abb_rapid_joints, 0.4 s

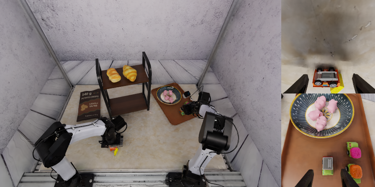R joints -18 104 64 -17 -26 -34, 438 -376 89, 62 25 -75, 38 -93 0, 45. L joints -44 97 55 -50 4 -47, 188 112 32, -7 -3 -100, 5 -100 2, 73. Camera -130 -59 886, 66 0 -75, -1 -100 -1
T_ROB_R: MoveAbsJ [-18.0,103.8,63.9,-16.8,-25.9,-33.5], vmax, fine, tool0;
T_ROB_R: g_MoveTo 45.0;
T_ROB_L: MoveAbsJ [-43.8,97.3,55.4,-50.1,4.2,-46.6], vmax, fine, tool0;
T_ROB_L: g_MoveTo 73.3;

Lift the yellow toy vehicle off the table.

T_ROB_R: MoveAbsJ [-18.0,103.8,63.9,-16.8,-26.2,-33.5], vmax, fine, tool0;
T_ROB_R: g_MoveTo 45.3;
T_ROB_L: MoveAbsJ [-43.7,97.5,55.0,-49.9,4.1,-47.0], vmax, fine, tool0;
T_ROB_L: g_MoveTo 70.8;
